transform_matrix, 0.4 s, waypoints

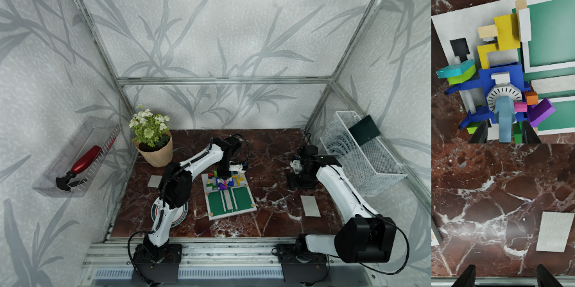R 243 -305 152, 13 0 -99, 0 -100 0, 59. L 334 11 101, 3 -10 -99, -100 -3 -3, 33. Camera -125 54 902, 64 0 -77, 0 -100 -1
right matrix: 0.991 -0.003 0.133 0.243 -0.003 -1.000 -0.003 -0.305 0.133 0.003 -0.991 0.152; gripper: 0.059
left matrix: 0.026 -0.999 0.031 0.334 -0.994 -0.029 -0.102 0.011 0.103 -0.028 -0.994 0.101; gripper: 0.033

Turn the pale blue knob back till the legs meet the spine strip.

right matrix: 0.991 -0.004 0.133 0.243 -0.003 -1.000 -0.004 -0.305 0.133 0.004 -0.991 0.153; gripper: 0.060
left matrix: 0.026 -0.999 0.024 0.334 -0.995 -0.028 -0.095 0.012 0.096 -0.022 -0.995 0.099; gripper: 0.032
